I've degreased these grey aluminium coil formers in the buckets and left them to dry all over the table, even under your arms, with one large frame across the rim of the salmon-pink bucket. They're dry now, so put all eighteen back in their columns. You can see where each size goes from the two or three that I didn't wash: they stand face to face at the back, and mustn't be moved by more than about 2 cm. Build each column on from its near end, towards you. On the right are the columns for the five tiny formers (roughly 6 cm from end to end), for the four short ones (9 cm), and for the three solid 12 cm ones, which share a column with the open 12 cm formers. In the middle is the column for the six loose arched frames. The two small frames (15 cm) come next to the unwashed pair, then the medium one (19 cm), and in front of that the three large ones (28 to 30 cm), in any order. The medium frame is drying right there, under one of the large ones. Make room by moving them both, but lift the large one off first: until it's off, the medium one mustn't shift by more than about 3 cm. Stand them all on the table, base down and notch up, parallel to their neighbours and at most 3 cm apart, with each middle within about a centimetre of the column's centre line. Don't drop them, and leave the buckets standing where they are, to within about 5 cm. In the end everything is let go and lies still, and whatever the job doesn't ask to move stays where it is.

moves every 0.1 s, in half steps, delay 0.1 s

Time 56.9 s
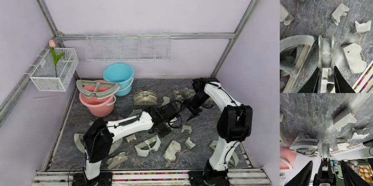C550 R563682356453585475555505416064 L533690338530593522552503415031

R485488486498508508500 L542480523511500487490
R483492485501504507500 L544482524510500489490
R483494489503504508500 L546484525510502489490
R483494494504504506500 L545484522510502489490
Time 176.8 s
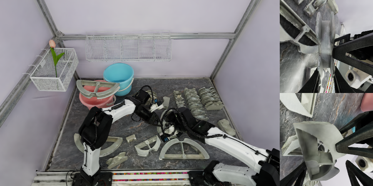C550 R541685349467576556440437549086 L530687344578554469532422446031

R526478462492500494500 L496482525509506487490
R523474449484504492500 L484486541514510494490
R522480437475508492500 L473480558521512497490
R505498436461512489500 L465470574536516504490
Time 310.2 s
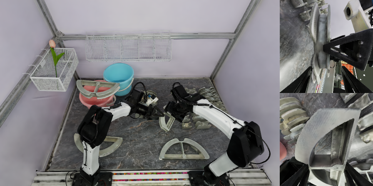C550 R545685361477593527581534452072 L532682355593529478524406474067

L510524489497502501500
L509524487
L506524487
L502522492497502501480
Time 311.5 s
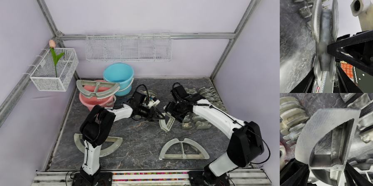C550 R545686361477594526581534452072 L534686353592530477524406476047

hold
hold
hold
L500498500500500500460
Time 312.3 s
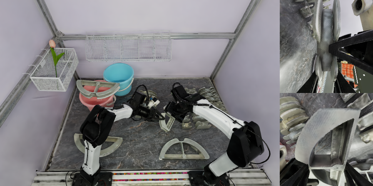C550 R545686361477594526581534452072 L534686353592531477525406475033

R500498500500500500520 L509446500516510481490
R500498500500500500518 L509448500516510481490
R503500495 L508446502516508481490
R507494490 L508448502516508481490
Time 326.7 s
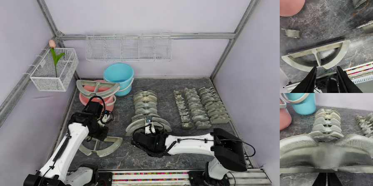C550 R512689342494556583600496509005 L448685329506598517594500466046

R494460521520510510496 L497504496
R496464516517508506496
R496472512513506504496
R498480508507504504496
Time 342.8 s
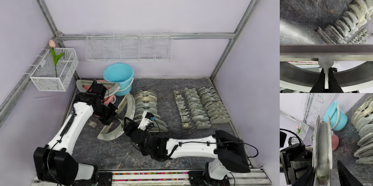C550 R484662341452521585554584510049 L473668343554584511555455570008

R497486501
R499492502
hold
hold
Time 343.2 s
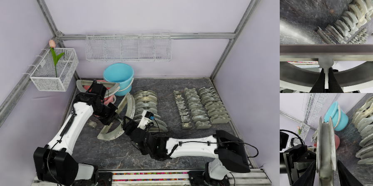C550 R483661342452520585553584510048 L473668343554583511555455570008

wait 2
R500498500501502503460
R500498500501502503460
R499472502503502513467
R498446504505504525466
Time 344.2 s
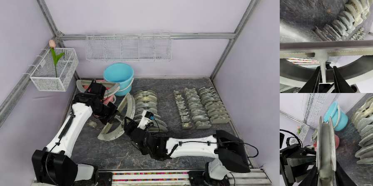C550 R483661342452521585554584510035 L473665344555582515554451568031

R499394506510506547490 L489514495491500504500
R500396504510506547490 L481504493491500504500
R509398509511504541490 L467482490492504507500
R517400511511502537490 L453464490495508511500
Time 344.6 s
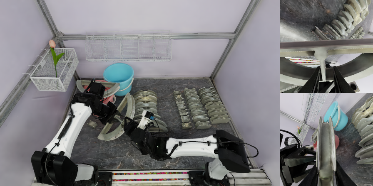C550 R483661342452521585554584510035 L472664344555582514555451568031

R524394514513496520490 L444460496503518517500
R529388514513490504490 L439470496504526522500
R522388509514486494490 L445488508509528527506
R512388504515484487490 L450502520511526528506
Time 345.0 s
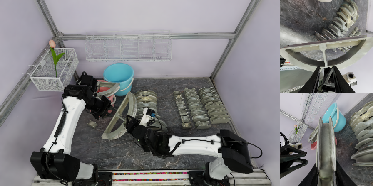C550 R487661344452525584561578511035 L465654346552584518562449560032

R495384502516480486490 L453508535515526528508
R487378503516478486490 L451506549521526530506
R487372504516476486490 L447504561524526532509
R487370507519476485490 L444502568527528536506
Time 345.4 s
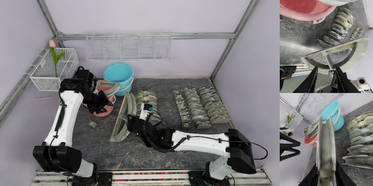C550 R487660345452536580575563517035 L460653352546586521573450547041

R487378507518474482490 L442502572526528538506
R487390504517472479490 L441504573528528538500
R486406502515472479490 L439506572525528539500
R482420500514470476490 L438506570524528541500
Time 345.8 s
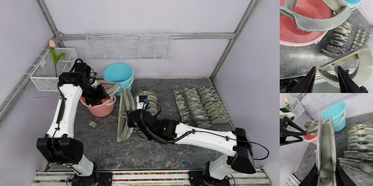C550 R487651346450544575584546528035 L454650362537589528585456529049

R483434498513468473490 L436504573523528543500
R486438497512468472490 L436504573521530542500
R488440496511466474490 L434506574521530544500
R491438496510466476490 L432508573520530546500
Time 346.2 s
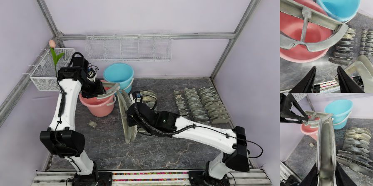C550 R487649345452557566587524543035 L445648373525589537595470508050

R494440495512464477490 L429510574519528547500
R496444494510462476490 L429512579519526547500
R500452491509460478490 L434520579515522541500
R501458489506460479490 L440528575512516535500
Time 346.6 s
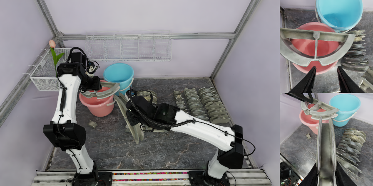C550 R488648344454568557582506558035 L437648383514589544599489492050

R505468485506458479490 L459540555504508522500
R506476483504458478490 L477544538499502511500
R509484478502456479490 L487536522
R510488476500454478490 L488534514496496503500
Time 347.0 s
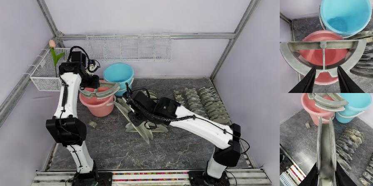C550 R491649342459578546569494572035 L433651390509588547599498485050

R511492474497452479490 L487532512495496502500
R512494472496450480490 L488530510494496504500
R513498470496450482490 L487526507494496504500
R513502469493448483490 L489526508495496502500
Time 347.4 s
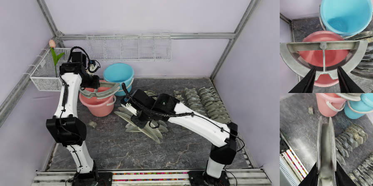C550 R495653338464587534551488585035 L433652391509588547599498485050

R514506467489446486490 L489524508495496502500
R514508467488446487490 L491520504
R514514467487444489490 L492512503
R513518466485442490490 L496504500
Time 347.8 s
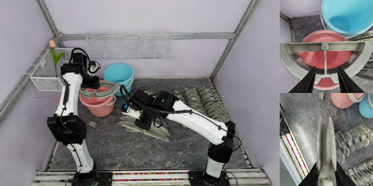C550 R499658334470593519529490595035 L432655392508589545599499486050

R504534473485442495490
R498550481485440499490
R495566493487452503490
R490576502490464506490
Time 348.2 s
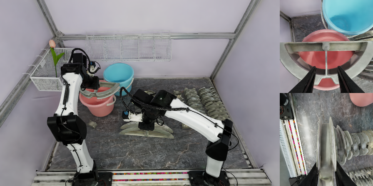C550 R502664332474596506505496600035 L432655392507589545599499487050

R483550503496478509490
R482540504499486511490
R481530506501492512490
R488532505499496511490
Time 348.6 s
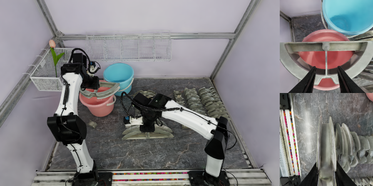C550 R502676334476597501496498600035 L432655392507589545599499487050

R494524504497496510490
R496516500498498508490
R495512497496498507490
R495510493496498507490
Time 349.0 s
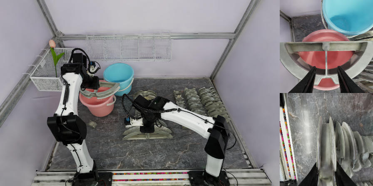C550 R503681336476597501497498600035 L432655392507589545599499487050

R497510492496498504490
R500510491494498504490
R502510492494498504490
R502514492494500504490
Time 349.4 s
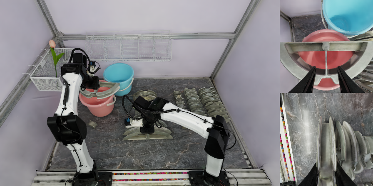C550 R503684336476597501497498600035 L432655392507589545599499487050

R502512492494498504490
R498506490494498504490
R496500491496498504490
R495498488496498504490
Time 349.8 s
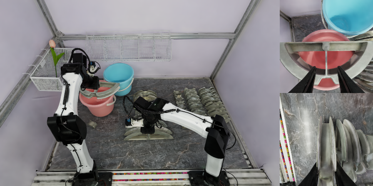C550 R504685336477597501498499600035 L432655392507589545599499487050

R495498488496496504490
R496498489496498504490
R496498489496498504490
R498498490
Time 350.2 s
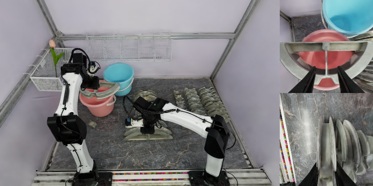C550 R503686336477597500498500600035 L432655392507589545599499487050

R497496492
R498494495
R499492497
R500492500
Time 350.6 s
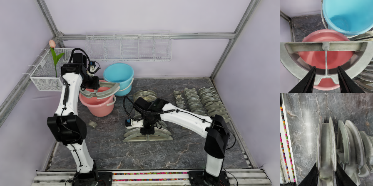C550 R503686335476597498497501600035 L432655392507589545599499487050

R500492500
R500492500
R502492501
R502492501
R500494500
R501494498
R500494500
R502496501
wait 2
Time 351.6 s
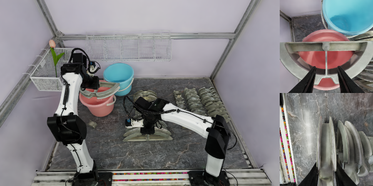C550 R503685335475597499497501600035 L432655392507589545599499487050

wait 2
R502506505 L503510508502500501500
R503512508501498498490 L505522516506498501500
R502518510 L506532523
R498522513 L508538524
R497522514 L505522525508500502500
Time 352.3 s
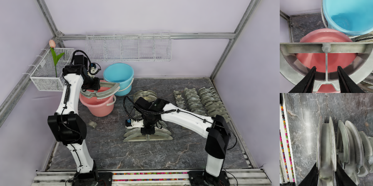C550 R504686335475597498496501600035 L432659393507589544599498488050

R496522513 L505516525507500504500
R496522512 L506518519
R498524508 L505520512
R499524506 L503530508499500502500
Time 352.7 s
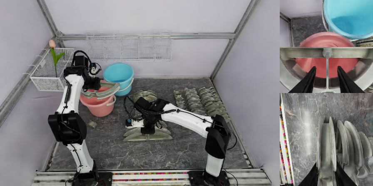C550 R503687336475597499496500600035 L431660396507588547599499488050

R501526507 L503534504496500503500
R501524507 L501530503496500503500
R501520507 L500524504496500503475
R499516506 L500520504496500503475
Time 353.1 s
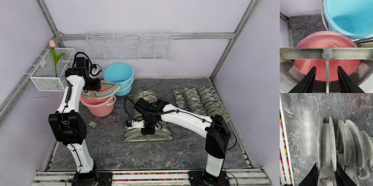C550 R504689336475597499496500600035 L432663396507588546599498488044

R496514507 L503518504496500503486
R498514508 L503516504
R499512506 L501512503
R499512506 L501510503
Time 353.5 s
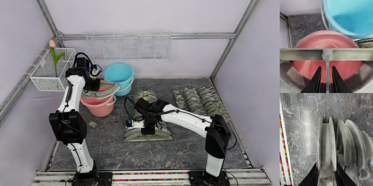C550 R504689336475597499496500600035 L431664396507589545599498488025

R498514504 L502510501
R499512502 L502508501
R500512500 L502508501
R500510500 L503506499
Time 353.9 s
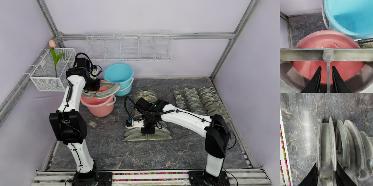C550 R504690337475597499496500600035 L431665397506589545599499489025

R501506498 L503504499
hold
hold
hold
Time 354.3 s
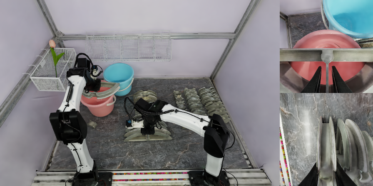C550 R504691337476597499496500600035 L432665396506589545599499488025

hold
R500502500498500499514 L500500500501500498475
R500502500498500499509 L500500500501500498475
R500502500498500499508 L500480509511500501490
L497458519520500501500
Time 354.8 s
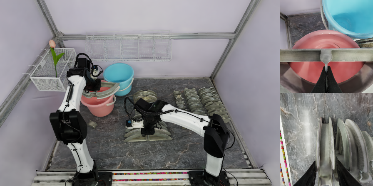C550 R504691337475597499496500600044 L432665397507589545599499488005

R504490500 L496430525528500503500
R507478499 L498402530535500502500
R507476499 L498394530537502503496
R518460496501498494500 L507374526538500501496
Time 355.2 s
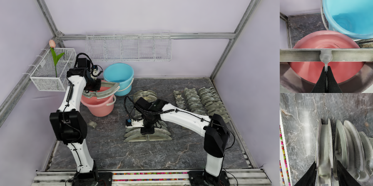C550 R503689338474597499496500600043 L432665397506589546599499488005

R527442496504496493500 L514360521538498499496
R529428496514488489500 L535370497529494496496
R530426497523482485500 L554390478519490494496
R520436501534478486500 L560414452508486488496
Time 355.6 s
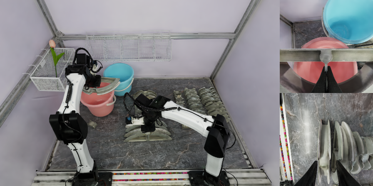C550 R504683338475597500494499600043 L433657398506586551599500490005

R505448503542474487500 L558422437504484487496
R496460498542472487500 L546414427506484483496
R491462500543472490500 L537406418509484482496
R488458501543474490505 L531402411510484480496
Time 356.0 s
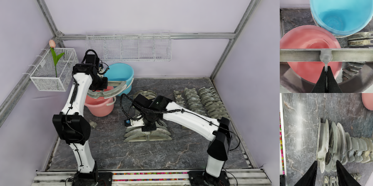C550 R504675337479597514480482596043 L445658389508591540600493496005

R486454502546474494505 L532412404508484479496
R483450498547474495505 L533428403504484479496
R481448497547474495500 L536440402500484478496
R481448497547476495500 L535450403498482477496
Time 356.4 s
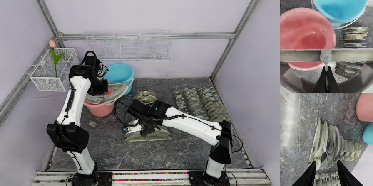C550 R501672336480595526467469589048 L448653378510593536599488504005

R484452496548478493500 L532454404499482475496
R482448496548478493506 L534460405498478472496
R483444494550478494506 L538466407499474470496
R484440492552478495505 L547478419497468465496
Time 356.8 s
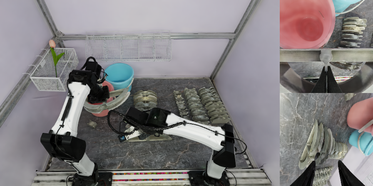C550 R496666332477588542452452574053 L453653362515595527597480516005

R482438491554480496500 L554490428496466460496
R483438489553482497500 L555502443492464458496
R485442490551484496500 L556510454490462457496
R485444490551484496500 L555516465491462460496
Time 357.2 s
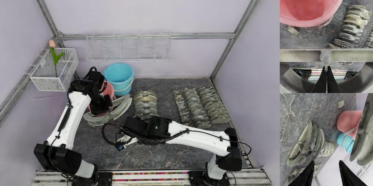C550 R491658328472577557443439555056 L459659349523596519589472535005

R484444492550486498500 L555520471491464460496
R490456497538492501500 L544498484500474469496
R490468506532494503500 L538494490501480471496
R489478513528498503500 L537492494504484473496
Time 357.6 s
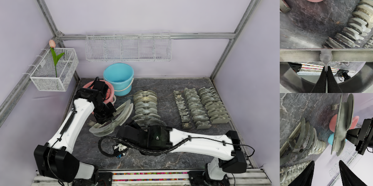C550 R487653325466567566437432537056 L464669343530595511578469554005

R489484513523496503500 L534498490504486475496
R489482508521498504500 L530490488504490478496
R494490508514500503500 L527482491505494480496
R498496508510502503500 L522478496507496481496
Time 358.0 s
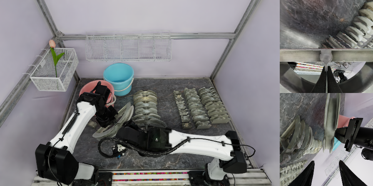C550 R485652326464562570436429530056 L466674341533594508572469562005

R502502510508502502500 L521478493508498484496
R504506511506504501500 L519480489505498485496
R504506511504504500500 L519478489505500485496
R502504510 L519476489507500486496
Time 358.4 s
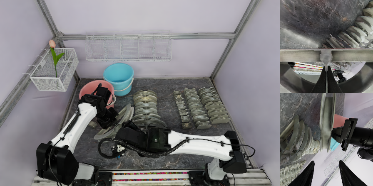C550 R484653326463561570435429528056 L467677341534594507570470564005

R502508510 L519476489507500486496
R502510510 L518474491507500486496
R503510508 L517470493507502486496
R504508506 L518466496509502487496
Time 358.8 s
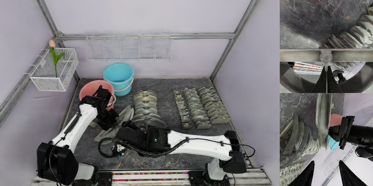C550 R484654327463561570436429528056 L467680340534594505570471566005

R504506506 L518464496509502487496
R504506506 L518464496509502487496
R504502506 L516464495509502487496
R504498506 L516464495509502487496
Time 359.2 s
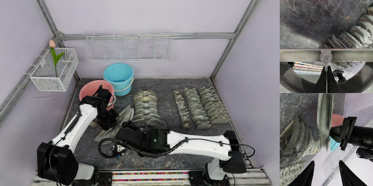C550 R484655327464561570436429528056 L467679340534594506569471566005

R502496505 L515466496508502488496
R503496504 L510474498506502492496
R504496502 L506484501503502495496
L503490504
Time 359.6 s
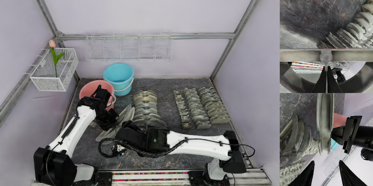C550 R484655328464560571436428528056 L469676339539592508568466564005

L502492505
L500494504
L498498504
hold
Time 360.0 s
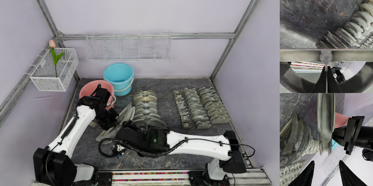C550 R484654328464560572436428528056 L469675339540591509568464564005

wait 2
R492508507498498504500
R481516515499498506500
R477522524499496506500
R472520524497496505500
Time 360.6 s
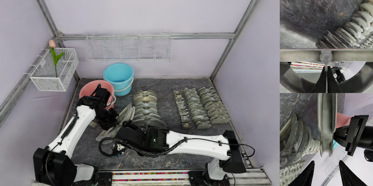C550 R484656329465559573437428528056 L469675339540591509568464564005

R470522519498494504500
R469524513497492501500
R470530510496492498500
R478534509496494496500
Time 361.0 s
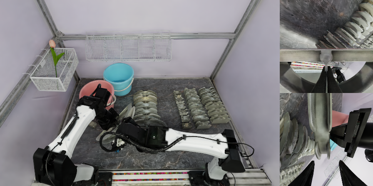C550 R483656333463557573439425528056 L469675339540591509568464563005

R484536510496498496500
R487536509496498496500
R489536508496500494500
R488532505496498496492
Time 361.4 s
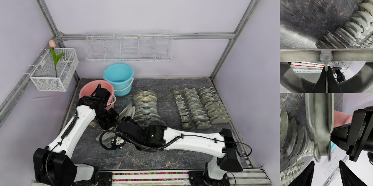C550 R482657335463558573439426528056 L469675339540591509568464563005

R487528503496498496492
R487524500497498496495
R487524500
R487524498
